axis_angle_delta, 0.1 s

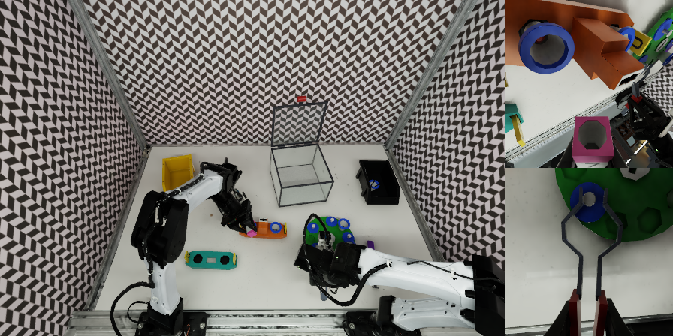R 126 -143 79, 27 -6 -96, -4 -100 5, 27. L 256 75 112, -36 -57 -73, 19 -82 54, 23. Camera -117 62 886, 63 1 -77, 0 -100 -1

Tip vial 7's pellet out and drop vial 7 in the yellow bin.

right position: -0.1 0.4 0.3; rotation: 0.09 0.87 0.49 1.2; gripper: 2.7
left position: 2.6 2.0 1.9; rotation: 0.39 -0.91 0.16 14.7; gripper: 1.7
